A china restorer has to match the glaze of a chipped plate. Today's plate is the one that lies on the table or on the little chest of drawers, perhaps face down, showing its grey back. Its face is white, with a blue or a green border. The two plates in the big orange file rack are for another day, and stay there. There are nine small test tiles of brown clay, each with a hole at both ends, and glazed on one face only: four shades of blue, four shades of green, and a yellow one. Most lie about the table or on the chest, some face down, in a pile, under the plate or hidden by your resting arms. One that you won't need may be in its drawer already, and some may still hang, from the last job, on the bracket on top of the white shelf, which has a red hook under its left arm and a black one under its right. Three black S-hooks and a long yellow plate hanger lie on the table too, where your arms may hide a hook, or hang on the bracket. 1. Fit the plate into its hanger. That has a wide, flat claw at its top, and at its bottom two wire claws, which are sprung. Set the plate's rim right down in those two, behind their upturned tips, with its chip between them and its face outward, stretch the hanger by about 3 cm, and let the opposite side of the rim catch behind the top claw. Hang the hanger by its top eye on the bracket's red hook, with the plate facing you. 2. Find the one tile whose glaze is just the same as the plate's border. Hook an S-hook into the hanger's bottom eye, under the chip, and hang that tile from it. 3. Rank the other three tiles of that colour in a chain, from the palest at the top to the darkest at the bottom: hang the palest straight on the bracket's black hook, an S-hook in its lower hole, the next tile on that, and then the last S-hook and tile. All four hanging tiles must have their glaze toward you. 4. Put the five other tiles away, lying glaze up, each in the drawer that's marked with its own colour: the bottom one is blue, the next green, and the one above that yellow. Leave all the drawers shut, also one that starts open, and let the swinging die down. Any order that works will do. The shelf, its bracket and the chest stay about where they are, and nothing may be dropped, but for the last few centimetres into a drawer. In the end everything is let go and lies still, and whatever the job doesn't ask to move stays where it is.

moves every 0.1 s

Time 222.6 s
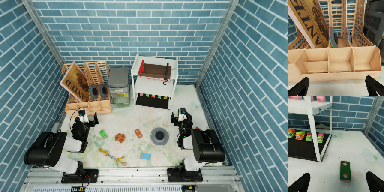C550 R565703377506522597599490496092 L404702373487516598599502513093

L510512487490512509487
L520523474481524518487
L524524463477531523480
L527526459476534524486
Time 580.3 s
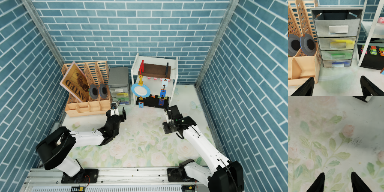C550 R539697344490591541596499526045 L456691376495519598600499506076

L495501490
L496500493
L496501493
L496501493
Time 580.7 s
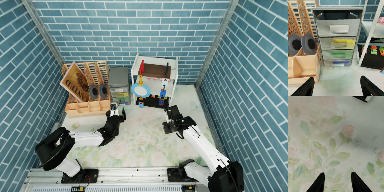C550 R539697344490591541596499526045 L455691375494519598600499506076

L496501493
L497500495
L497501497
L498502498
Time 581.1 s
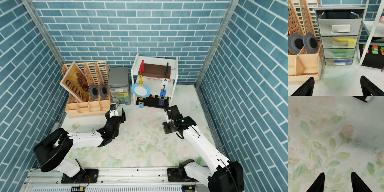C550 R539697344490591541596499526045 L455691374492520598600499508076

L499501499
hold
hold
hold
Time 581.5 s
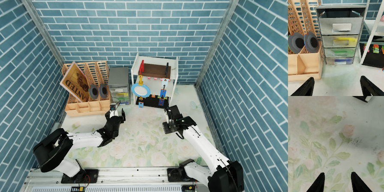C550 R539697344490591541596499526045 L454691374492521597600500509076

hold
hold
hold
hold
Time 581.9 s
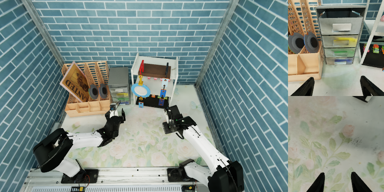C550 R539697344490591541596499526045 L454691374492521597600500509076

hold
hold
hold
hold
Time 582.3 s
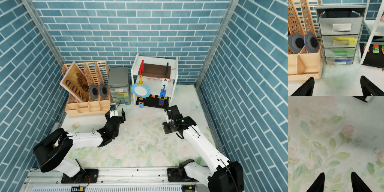C550 R539697344490591541596499526045 L454691374492521597600500509076

hold
hold
hold
hold
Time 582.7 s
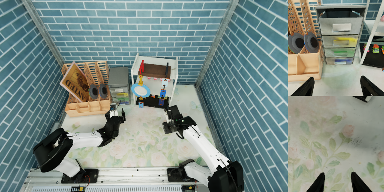C550 R539697344490591541596499526045 L454691374492521597600500509076

done
